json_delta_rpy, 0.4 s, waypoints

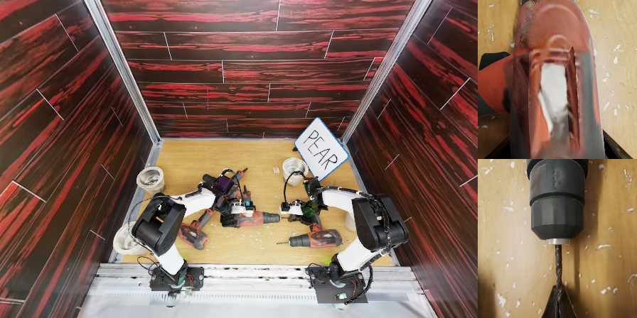R 227 -167 14, -7 53 -84, 100 1 -7, 3. L 226 72 35, -7 -50 -86, -100 4 6, 69. Camera -134 62 897, 63 0 -78, 0 -100 -1

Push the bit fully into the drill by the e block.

{"right": {"position": {"x": -0.7, "y": 3.0, "z": 0.7}, "rotation": {"roll": -0.7, "pitch": -0.1, "yaw": 0.5}, "grip": 0.00}, "left": {"position": {"x": -1.3, "y": -3.0, "z": -1.1}, "rotation": {"roll": -0.1, "pitch": 0.1, "yaw": 0.0}, "grip": 0.30}}
